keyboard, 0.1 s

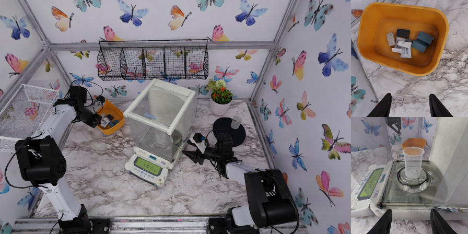R 51 744 426, -86 28 43, 44 -1 90, 55. L -412 725 574, -3 90 43, 86 24 -45, 53. Camera 885, 0 77 63, 100 0 0

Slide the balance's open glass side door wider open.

R> a12 r1 w6 L> a1 r1
